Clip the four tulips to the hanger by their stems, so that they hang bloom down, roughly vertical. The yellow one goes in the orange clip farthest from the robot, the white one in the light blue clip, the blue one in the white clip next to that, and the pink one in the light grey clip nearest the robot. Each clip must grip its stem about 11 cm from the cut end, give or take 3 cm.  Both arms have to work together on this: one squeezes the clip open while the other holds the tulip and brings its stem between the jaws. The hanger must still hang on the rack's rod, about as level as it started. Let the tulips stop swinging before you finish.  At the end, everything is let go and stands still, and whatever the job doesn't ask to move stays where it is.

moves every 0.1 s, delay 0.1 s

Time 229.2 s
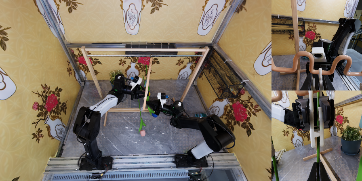C550 R514666357406490532530518594004 L516646360597500476476491403019

L500503500
L500503500
L500503500
L500503500
L501503500
L501503500
R500502498 L501503501
R500502497498500500497 L501503502
R500502496 L501503502499500501504
R501502496497500500497 L501503502
R501502496 L501503502
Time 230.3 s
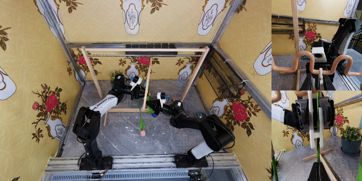C550 R513666357406490532530518594004 L516647360597500477477490403024

R502502497 L501501502
R502502497 L501501502
R502501497 L501501501
R502501497 L501501501
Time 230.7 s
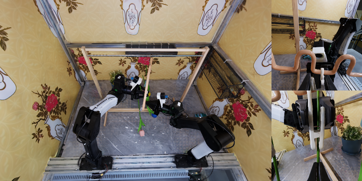C550 R513666357406490532530520593004 L516647361597500477477490403024

R502501497
R502500498
R501499499
hold
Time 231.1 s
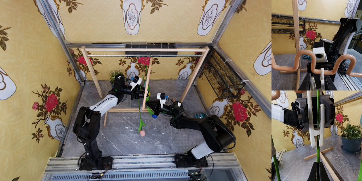C550 R513667357406491533530521593004 L516647361597500477477490403024

hold
hold
hold
hold
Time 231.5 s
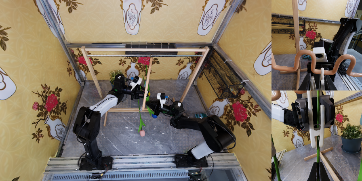C550 R513667357406491533530521593004 L516647361597500477477490403024

hold
hold
hold
hold
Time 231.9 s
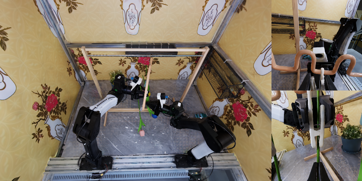C550 R513667357406491533530521593004 L516647361597500477477490403024

hold
hold
hold
hold
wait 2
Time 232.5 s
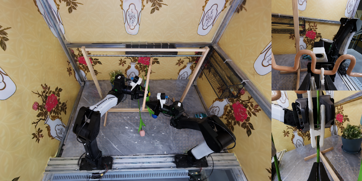C550 R513667357406491533530521593004 L516647361597500477477490403024

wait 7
R501499499
R502498498
R502498498
R502499498
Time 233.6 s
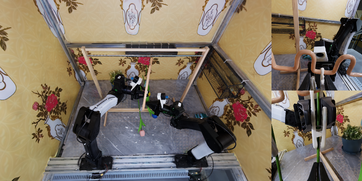C550 R514665356406490532530520593004 L516647361597500477477490403024

hold
R501502499
hold
hold
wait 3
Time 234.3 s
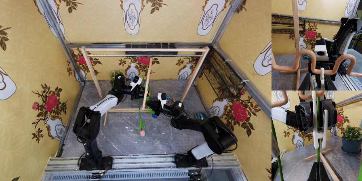C550 R514665356406490533530520593004 L516647361597500477477490403024

L501501501
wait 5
L501500502
L502501503
L502500503
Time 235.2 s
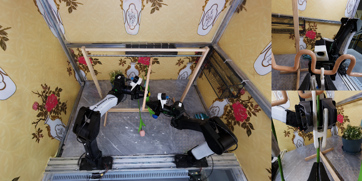C550 R514665356406491532530520593004 L516647361597500477477490403024

L502501504
L502501504500501500506
L502501504500501500506
L502500504501501500505
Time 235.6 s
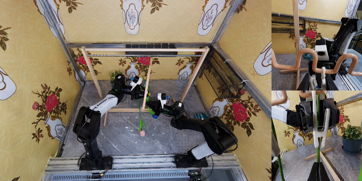C550 R514666355406491532530520593004 L517647361597500477477489403028

L501497503
L501497504
L501491504505500498500
L501484504507499497511
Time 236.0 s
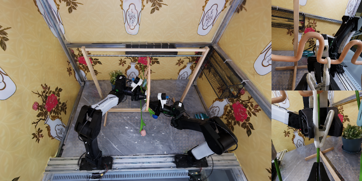C550 R514666356406491533530521593004 L517652361597501475475482405032

L501481505508498496511
L501480505508498496529
L501479504509498496523
L501478503510498496512
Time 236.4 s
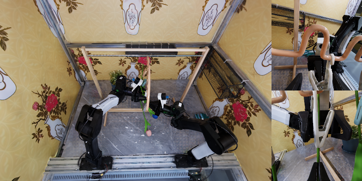C550 R514666356406491533530521593004 L517653361597502475475481405059

L500478503510498496500
L500478503509498496500
L500481503508498496500
L490486504506496497500
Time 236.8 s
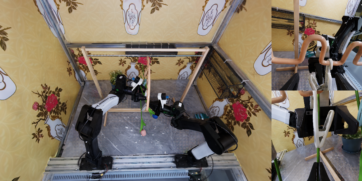C550 R514666356406491533530521593004 L517650362597501475475485404064

L479490505503494499500
L470493506502492500500
L466496505500492500500
L472501502499493500500
